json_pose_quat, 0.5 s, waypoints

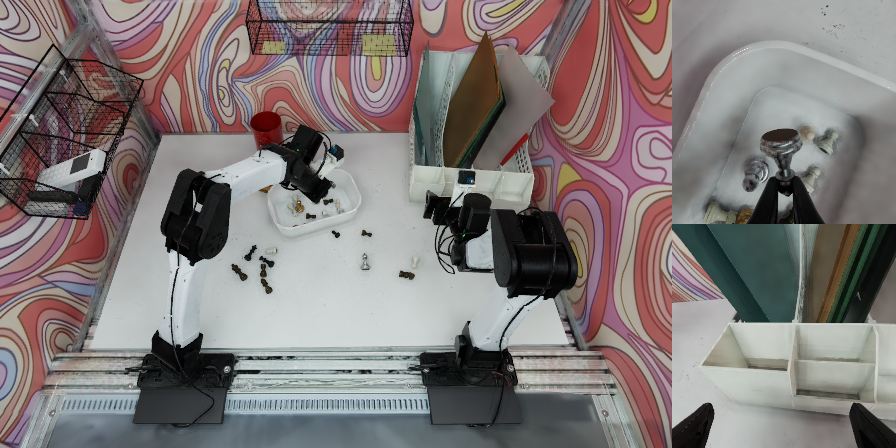R 413 -306 96, 94 6 -32, 2 -99 -11, 90. L 447 14 72, 32 -35 -88, -73 -68 0, 12. Camera -196 -28 879, 56 1 -83, 0 -100 -1
{"right": {"position": [0.413, -0.306, 0.096], "rotation": [0.053, -0.813, 0.023, -0.579], "gripper": 0.090}, "left": {"position": [0.447, 0.014, 0.072], "rotation": [0.100, 0.888, -0.387, 0.225], "gripper": 0.012}}

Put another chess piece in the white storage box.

{"left": {"position": [0.459, 0.006, 0.034], "rotation": [0.117, 0.870, -0.414, 0.241], "gripper": 0.000}}
